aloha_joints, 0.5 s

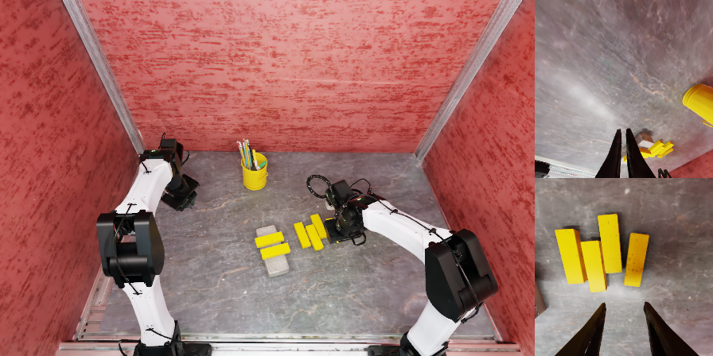R joints 26 102 70 -47 3 11, 331 -157 72, 22 3 -98, 26 -97 3, 46. L joints 3 112 98 -68 7 -53, 404 306 129, 13 -11 -99, 82 -55 17, 4. Camera -103 68 888, 63 -1 -78, 1 -100 1
[0.057, 1.959, 1.709, -1.184, 0.122, -0.933, 0.05, 0.451, 1.773, 1.224, -0.813, 0.053, 0.188, 0.51]

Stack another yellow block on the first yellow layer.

[0.057, 1.959, 1.709, -1.184, 0.122, -0.933, 0.04, 0.426, 1.787, 1.078, -0.571, 0.081, 0.316, 0.51]
